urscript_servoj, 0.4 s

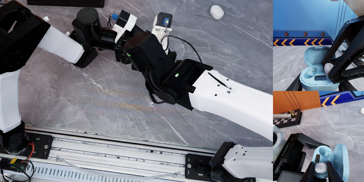R joints 57 76 51 -19 37 43, 277 -61 179, 83 16 -54, 6 -98 -20, 23. L joints -31 120 53 72 66 -7, 298 -57 150, -14 -99 3, -99 14 5, 58. Camera -99 -70 701, 42 5 -91, 13 -99 0
servoj([0.9974, 1.3202, 0.8949, -0.3272, 0.6540, 0.7539]) # right
rq_move(191) # right
servoj([-0.5425, 2.0916, 0.9238, 1.2500, 1.1558, -0.1303]) # left
rq_move(95) # left

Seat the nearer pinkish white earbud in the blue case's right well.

servoj([0.9948, 1.3151, 0.9085, -0.3458, 0.6548, 0.7562]) # right
rq_move(160) # right
servoj([-0.5446, 2.0916, 0.9238, 1.2512, 1.1505, -0.1303]) # left
rq_move(129) # left
